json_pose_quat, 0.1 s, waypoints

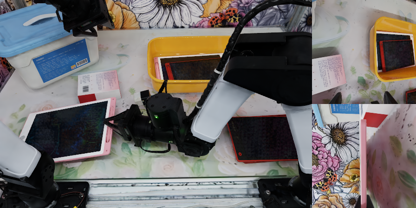R 176 166 62, 34 92 -21, -1 -22 -98, 5. L 354 178 234, 48 -35 -80, 0 -92 40, 51. Camera -196 42 547, 67 0 -75, -1 -100 -1
{"right": {"position": [0.176, 0.166, 0.062], "rotation": [0.615, -0.769, 0.113, -0.133], "gripper": 0.005}, "left": {"position": [0.354, 0.178, 0.234], "rotation": [0.197, 0.949, 0.052, 0.243], "gripper": 0.051}}

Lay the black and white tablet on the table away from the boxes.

{"right": {"position": [0.179, 0.164, 0.059], "rotation": [0.607, -0.774, 0.116, -0.141], "gripper": 0.000}, "left": {"position": [0.353, 0.178, 0.233], "rotation": [0.193, 0.949, 0.052, 0.242], "gripper": 0.050}}
